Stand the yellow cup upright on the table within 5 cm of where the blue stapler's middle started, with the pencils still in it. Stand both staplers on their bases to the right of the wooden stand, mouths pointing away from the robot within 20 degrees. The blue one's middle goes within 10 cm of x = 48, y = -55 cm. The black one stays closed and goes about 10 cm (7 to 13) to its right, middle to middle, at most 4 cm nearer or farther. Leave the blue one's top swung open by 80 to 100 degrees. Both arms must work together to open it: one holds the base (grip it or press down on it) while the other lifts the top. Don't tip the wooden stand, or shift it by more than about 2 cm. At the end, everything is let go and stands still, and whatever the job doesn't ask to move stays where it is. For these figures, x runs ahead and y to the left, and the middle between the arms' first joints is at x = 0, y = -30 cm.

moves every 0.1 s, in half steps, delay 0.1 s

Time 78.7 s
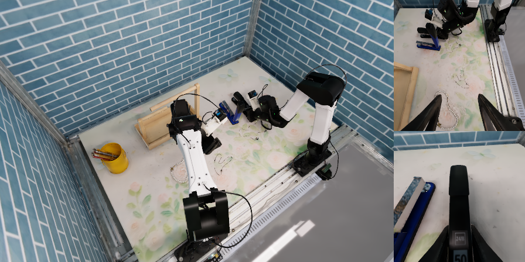C554 R561732451454553571585502553035 L514677367558573537556498417059

R520504513506518499490
R519504511504514498490
R517504507502510497490
R514504505501508496490
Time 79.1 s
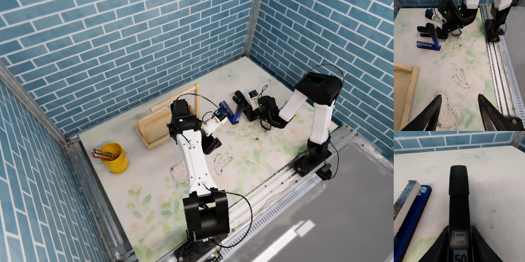C554 R562732452457551574587502549035 L514677367558573537556498417059

R511504502
R507504500
R504504498
R502504497
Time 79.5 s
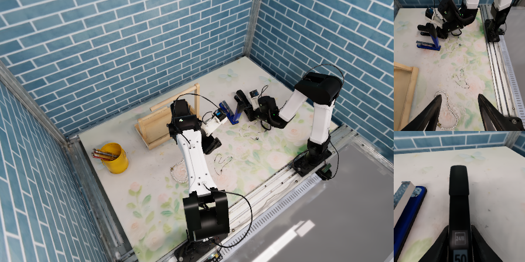C554 R563732453460551577589501546035 L514677367558573537556498417059

R502504497
R501504496
R501504496
R502504497
R502504497
R501504496
R501504496
R502504497
R501504498498498499523
R501504498498498499523
R501504498498498499521
hold
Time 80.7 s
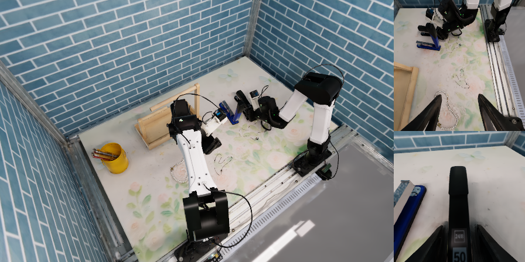C554 R564732453461551577589500546056 L514677367558573537556498417059

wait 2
R500486493
R505468486
R509446480
R510432478
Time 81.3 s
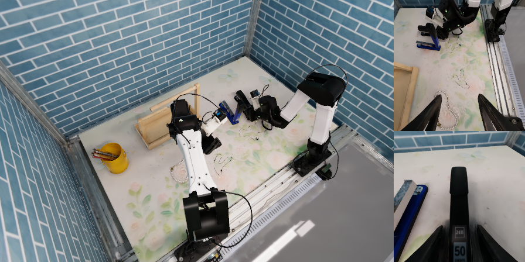C554 R564730452460551576589501546056 L514677367558573537556498417059

R513434473
R517444468
R522452467494502494500
R522454467493504493500
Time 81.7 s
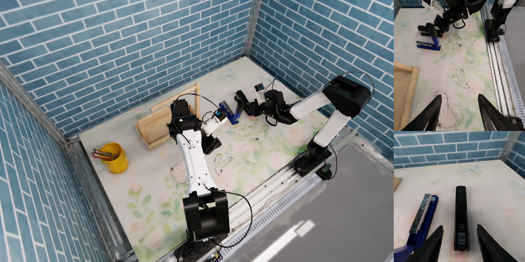C554 R565716449457548577588502548056 L514677367558573537556498417059

R518476476493504493500
R513494487494506494500
R506504499494506494500
R501500503498506496500
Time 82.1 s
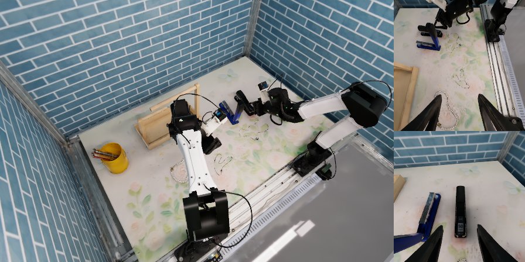C554 R567712445458551575588501548056 L514677367558573537556498417059

R497494505
R494488508
R494488508
R497492508
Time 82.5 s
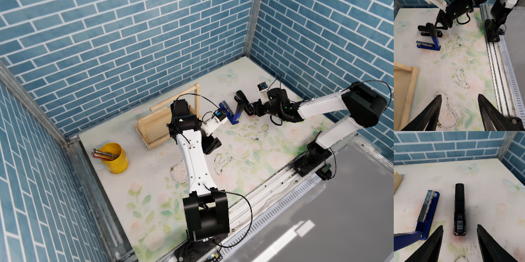C554 R568712444460552575588500547056 L514677367558573537556498417059

hold
hold
hold
hold
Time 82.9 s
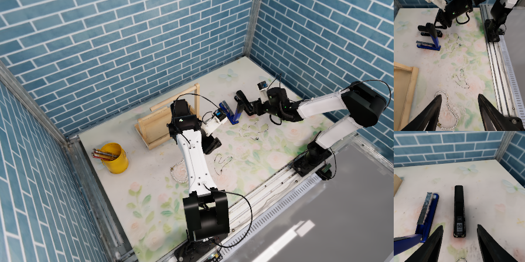C554 R568711445461551576589500546056 L514677367558573537556498417059

hold
hold
hold
hold
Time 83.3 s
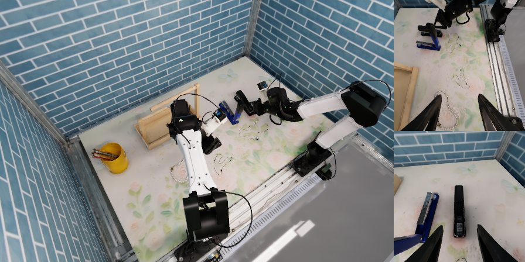C554 R568711445461551576589500546056 L514677367558573537556498417059

hold
hold
hold
hold
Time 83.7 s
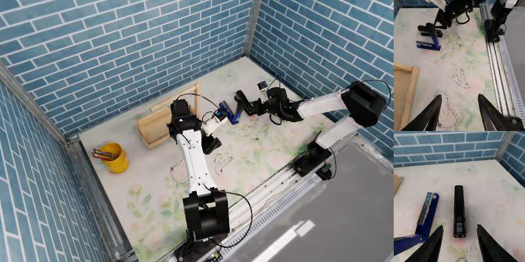C554 R568711445461551576589500546056 L514677367558573537556498417059

hold
hold
hold
hold
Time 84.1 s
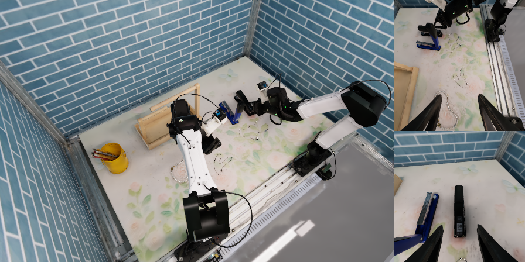C554 R568711445461551576589500546056 L514677367558573537556498417059

done
